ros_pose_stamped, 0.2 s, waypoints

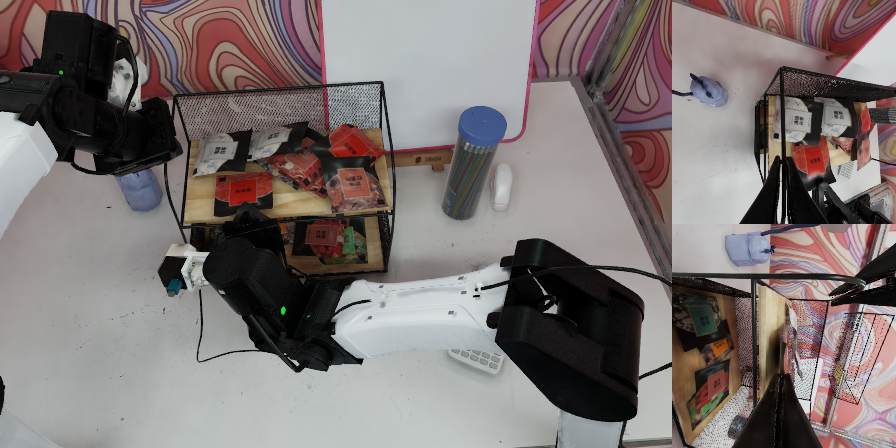R 320 88 187, 96 20 -22, 21 5 98, 3. L 392 182 241, 49 -32 -81, 0 -93 36, 4. Camera -120 -1 790, 57 -3 -82, -6 -100 -1
right_pose: {position: {x: 0.3201, y: 0.0884, z: 0.1867}, orientation: {x: 0.492, y: 0.606, z: 0.485, w: 0.395}}
right_gripper: {position: 0.0032}
left_pose: {position: {x: 0.3919, y: 0.1820, z: 0.2413}, orientation: {x: 0.951, y: 0.048, z: 0.249, w: 0.179}}
left_gripper: {position: 0.0035}

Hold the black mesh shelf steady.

right_pose: {position: {x: 0.3195, y: 0.0871, z: 0.1836}, orientation: {x: 0.490, y: 0.610, z: 0.481, w: 0.396}}
right_gripper: {position: 0.0000}
left_pose: {position: {x: 0.3917, y: 0.1818, z: 0.2444}, orientation: {x: 0.949, y: 0.047, z: 0.254, w: 0.181}}
left_gripper: {position: 0.0000}
